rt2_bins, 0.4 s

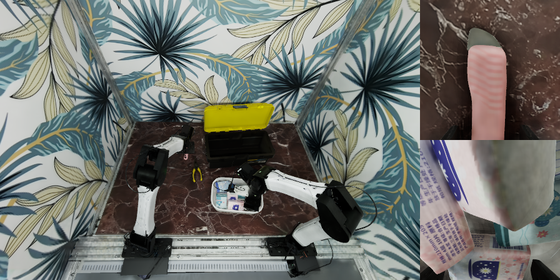R 187 -152 48, -1 0 -100, 96 -28 -2, 78. L 507 181 17, 46 3 -89, 4 -100 -1, 53. Camera -109 59 880, 63 -2 -78, -1 -100 2

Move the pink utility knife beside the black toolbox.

0 128 128 128 128 128 128 34 129 127 130 128 126 128 109
